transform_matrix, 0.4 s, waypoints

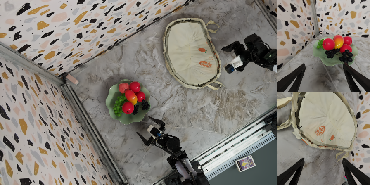R 407 -185 110, 43 37 -82, 86 10 50, 92. L 320 353 106, 90 38 -22, 38 -93 -5, 92. Camera 335 385 1430, 11 -7 -99, -50 -86 0
right matrix: -0.269 0.861 0.432 0.407 0.923 0.101 0.372 -0.185 0.276 0.499 -0.822 0.110; gripper: 0.092
left matrix: 0.223 0.375 0.900 0.320 0.042 -0.926 0.376 0.353 0.974 -0.046 -0.222 0.106; gripper: 0.092

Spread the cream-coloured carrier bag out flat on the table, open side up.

right matrix: -0.504 0.837 0.212 0.402 0.857 0.456 0.241 -0.164 0.105 0.303 -0.947 0.095
